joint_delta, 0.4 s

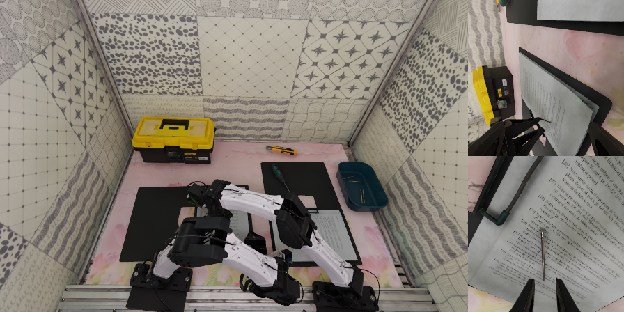R joints 68 141 126 -73 1 22, 183 141 42, 1 0 -100, 71 -70 0, 24. L joints -95 116 72 -70 -55 -31, 111 8 84, 82 15 -55, -53 -14 -84, 88. Camera -208 67 902, 66 4 -75, 8 -100 3

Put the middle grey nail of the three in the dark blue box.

R495560584473496490495 L500500500500500500499
